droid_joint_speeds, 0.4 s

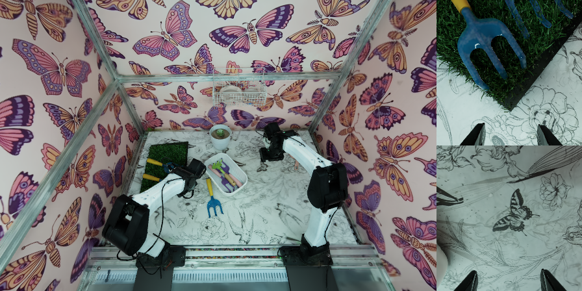R joints 16 111 95 -59 3 9, 417 -194 132, 26 3 -97, 12 -99 0, 53. L joints -28 85 54 -47 -28 -65, 286 239 95, 37 32 -87, 65 -76 -1, 43. Camera -121 56 905, 63 1 -77, -1 -100 -1

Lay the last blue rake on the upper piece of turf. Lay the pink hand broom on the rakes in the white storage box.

[-0.27, 0.04, -0.03, 0.07, -0.01, -0.01, 0.39, -0.36, -0.04, -0.20, 0.24, -0.17, -0.09, 0.51]
